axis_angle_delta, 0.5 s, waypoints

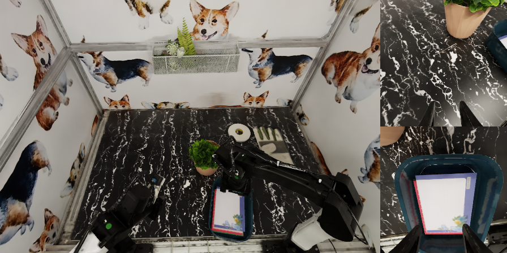R 190 -99 121, 1 2 -100, -22 -98 -2, 54. L 174 179 133, 63 -40 -67, -54 -84 1, 33. Camera -121 66 894, 64 -1 -77, -2 -100 -1

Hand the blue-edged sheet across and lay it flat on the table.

right position: -0.5 -0.4 0.2; rotation: -0.66 0.74 -0.10 1.9; gripper: 5.3
left position: 0.2 0.3 1.0; rotation: -0.33 -0.68 0.66 1.7; gripper: 3.2
